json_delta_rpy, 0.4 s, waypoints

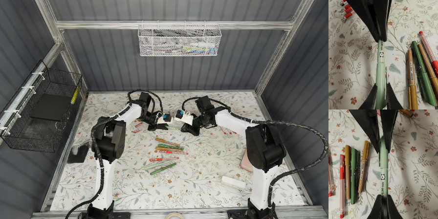R 398 -44 78, 16 63 -76, 97 -26 -1, 10. L 420 45 72, -4 -75 -66, -94 25 -22, 15. Camera -134 61 877, 64 -1 -77, -2 -100 -1

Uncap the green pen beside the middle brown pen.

{"right": {"position": {"x": -15.5, "y": -57.1, "z": -7.5}, "rotation": {"roll": -8.0, "pitch": 5.9, "yaw": -5.4}, "grip": 0.00}, "left": {"position": {"x": 25.1, "y": 56.5, "z": 3.0}, "rotation": {"roll": 6.7, "pitch": -2.0, "yaw": 5.9}, "grip": 0.00}}
